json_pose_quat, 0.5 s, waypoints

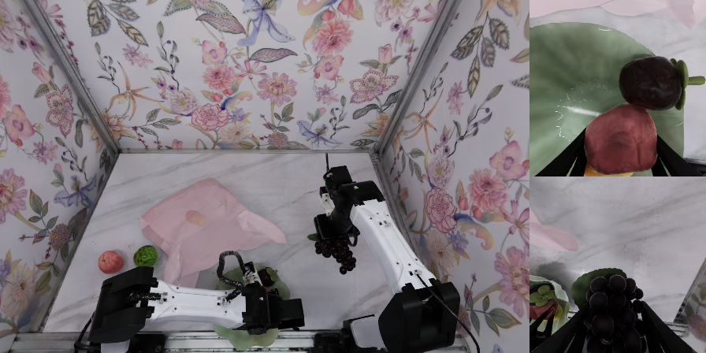R 255 -255 170, 15 1 -99, 18 -98 1, 62. L 106 -58 58, 44 -4 -90, 27 -95 17, 65. Camera -127 -62 884, 64 -1 -77, 0 -100 1
{"right": {"position": [0.255, -0.255, 0.170], "rotation": [0.000, -0.993, -0.092, -0.076], "gripper": 0.062}, "left": {"position": [0.106, -0.058, 0.058], "rotation": [0.054, 0.961, 0.153, 0.222], "gripper": 0.065}}

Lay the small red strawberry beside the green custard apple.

{"right": {"gripper": 0.051}, "left": {"position": [0.106, 0.001, 0.163], "rotation": [0.062, 0.969, 0.029, 0.236], "gripper": 0.060}}
